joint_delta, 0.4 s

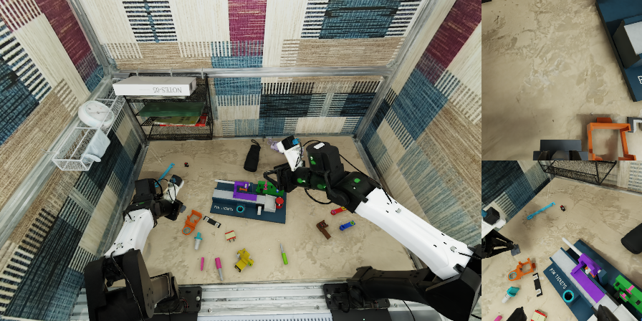R joints 37 73 71 -27 -14 14, 297 -32 303, 53 70 -48, 63 -70 -33, 52. L joints 13 72 40 -26 23 33, 306 310 96, 55 -27 -79, -43 -90 0, 13. Camera -109 69 863, 63 0 -78, -2 -100 -1

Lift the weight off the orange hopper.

R500500500500500500501 L632542478562615608495
